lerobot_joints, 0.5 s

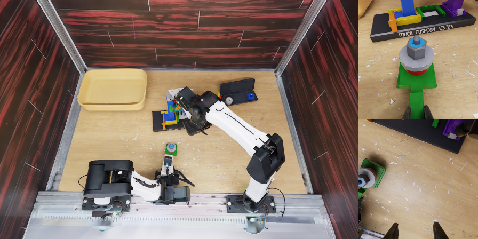R joints 43 102 97 -77 3 17, 267 -67 176, 14 5 -99, 43 -90 2, 36. L joints -88 104 36 -7 -66 -71, 167 44 37, 92 -6 -39, -8 -100 -4, 14. Camera -137 -15 981, 49 2 -87, 2 -100 -1
{"right_j1.pos": 42.5, "right_j2.pos": 102.1, "right_j3.pos": 96.5, "right_j4.pos": -76.6, "right_j5.pos": 3.5, "right_j6.pos": 17.0, "right_grip.pos": 38, "left_j1.pos": -87.9, "left_j2.pos": 104.0, "left_j3.pos": 36.0, "left_j4.pos": -6.9, "left_j5.pos": -66.5, "left_j6.pos": -71.3, "left_grip.pos": 15}

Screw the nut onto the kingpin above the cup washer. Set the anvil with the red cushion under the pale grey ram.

{"right_j1.pos": 29.0, "right_j2.pos": 87.8, "right_j3.pos": 82.1, "right_j4.pos": -64.7, "right_j5.pos": 4.7, "right_j6.pos": 14.0, "right_grip.pos": 38, "left_j1.pos": -78.4, "left_j2.pos": 107.7, "left_j3.pos": 56.6, "left_j4.pos": -17.3, "left_j5.pos": -65.5, "left_j6.pos": -67.3, "left_grip.pos": 0}
